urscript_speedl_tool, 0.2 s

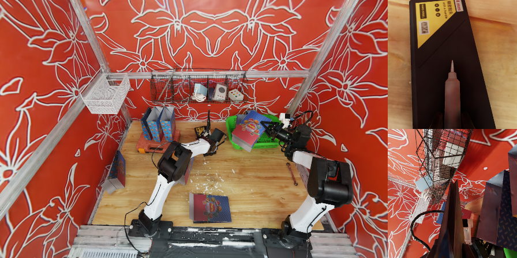R 348 623 595, -72 -3 69, 22 94 27, 24. L 65 840 635, -6 74 67, 99 -1 10, 17. Camera 881, -2 74 67, 100 2 0

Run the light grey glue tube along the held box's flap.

speedl(in_tool([0.000, 0.000, 0.000, 0.00, 0.00, 0.00]), a=5) # right
rq_move(201) # right
speedl(in_tool([0.005, 0.002, -0.001, -0.01, 0.02, -0.02]), a=5) # left
rq_move(213) # left
